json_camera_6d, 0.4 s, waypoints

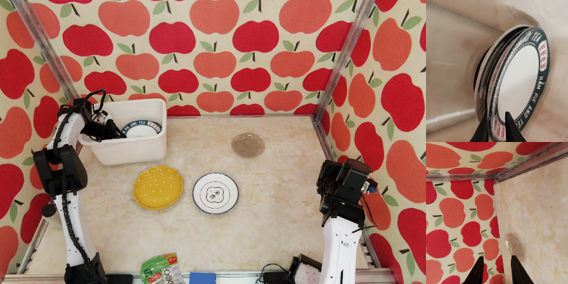R 361 79 763, 21 -36 91, -10 92 39, 32. L -382 -16 1015, 54 25 80, 75 -59 -31, 20. Camera 858, -1 -64 -76
{"right": {"position": [0.361, 0.079, 0.763], "rotation": [0.972, 0.172, -0.161, -0.098, 0.915, 0.391], "gripper": 0.032}, "left": {"position": [-0.382, -0.016, 1.015], "rotation": [-0.392, -0.769, 0.505, 0.748, -0.586, -0.313], "gripper": 0.020}}

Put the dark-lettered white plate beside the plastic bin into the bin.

{"right": {"position": [0.360, 0.079, 0.763], "rotation": [0.972, 0.172, -0.161, -0.098, 0.916, 0.389], "gripper": 0.033}, "left": {"position": [-0.387, -0.014, 1.023], "rotation": [-0.377, -0.800, 0.466, 0.813, -0.527, -0.248], "gripper": 0.026}}
